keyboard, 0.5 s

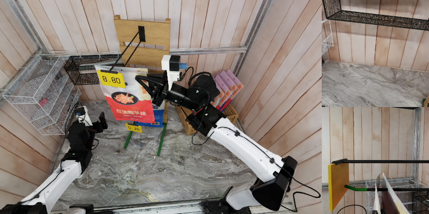R -67 294 375, -91 -35 21, 23 0 97, 3. L -339 600 470, -14 15 98, 98 -10 16, 93. Camera 858, -1 75 66, 100 1 0

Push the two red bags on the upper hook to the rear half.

R> d11 w51 x1
